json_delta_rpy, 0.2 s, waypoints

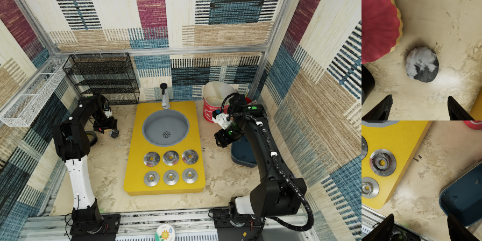R 264 -269 220, 24 14 -96, 50 -87 0, 71. L 460 331 68, 4 -3 -100, 4 -100 3, 73. Camera -147 -75 853, 64 -1 -77, -4 -100 -2

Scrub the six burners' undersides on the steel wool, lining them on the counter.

{"right": {"position": {"x": -0.1, "y": -0.2, "z": 0.0}, "rotation": {"roll": -0.4, "pitch": 0.1, "yaw": -0.8}}, "left": {"position": {"x": 4.2, "y": -1.1, "z": 14.3}, "rotation": {"roll": 0.0, "pitch": -3.3, "yaw": 0.0}, "grip": 0.80}}
